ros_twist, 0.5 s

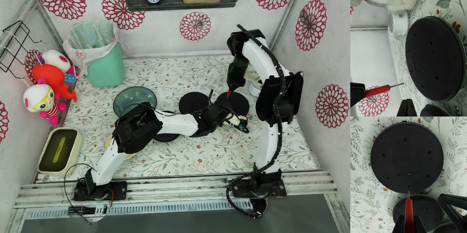R 387 -239 154, 2 0 -100, -98 21 -2, 9. L 328 -210 99, 76 -51 -41, -35 22 -91, 0. Camera -198 -1 832, 55 1 -84, -1 -100 -2

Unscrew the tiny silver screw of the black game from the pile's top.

right_twist: {linear: {x: 0.000, y: 0.000, z: -0.001}, angular: {x: 0.00, y: -0.01, z: 0.00}}
right_gripper: {position: 0.000}
left_twist: {linear: {x: -0.001, y: 0.000, z: -0.011}, angular: {x: 0.00, y: 0.00, z: 0.00}}
left_gripper: {position: 0.000}
